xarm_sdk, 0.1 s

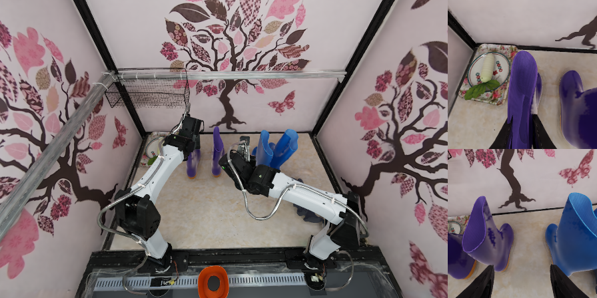R 329 -15 295, 91 -3 -41, -6 -100 -7, 61. L 448 217 264, 73 20 -65, 16 -98 -12, 23. Camera -123 60 882, 64 -1 -77, -2 -100 0
right.set_servo_cartesian([329.2, -15.2, 294.8, -169.9, -65.1, -12.8])
right.set_gripper_position(549)
left.set_servo_cartesian([448.1, 216.7, 264.5, -169.6, -48.2, 1.3])
left.set_gripper_position(202)

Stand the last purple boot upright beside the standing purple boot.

right.set_servo_cartesian([329.3, -15.3, 294.9, -170.0, -65.2, -12.8])
right.set_gripper_position(552)
left.set_servo_cartesian([456.6, 194.5, 277.1, -174.5, -51.5, 1.1])
left.set_gripper_position(0)
